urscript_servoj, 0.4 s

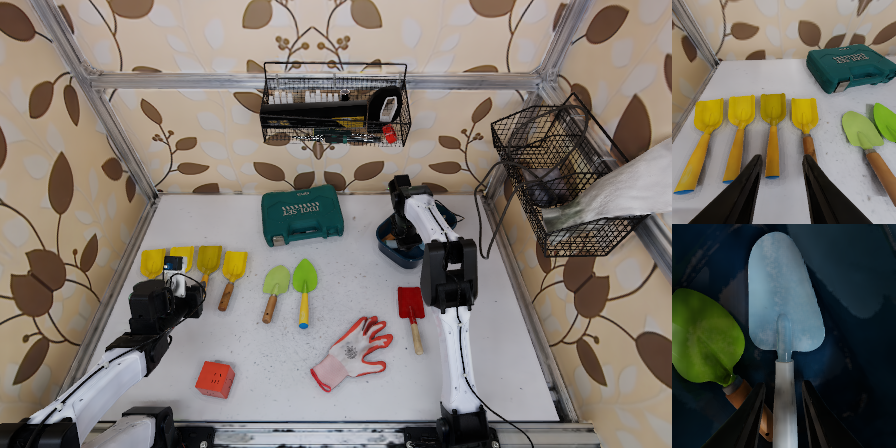R joints 7 143 127 -65 11 88, 520 -266 30, 20 -16 -97, -97 -16 -17, 39. L joints -1 60 21 7 2 1, 323 294 116, 86 -5 -51, -6 -100 0, 46. Camera -132 -63 889, 64 1 -76, 0 -100 -1
servoj([0.1308, 2.5009, 2.2162, -1.1282, 0.1963, 1.5314]) # right
rq_move(149) # right
servoj([-0.0205, 1.0485, 0.3626, 0.1297, 0.0315, 0.0231]) # left
rq_move(130) # left

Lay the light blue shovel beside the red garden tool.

servoj([0.1294, 2.5094, 2.2111, -1.1198, 0.1940, 1.5223]) # right
rq_move(151) # right
rq_move(129) # left
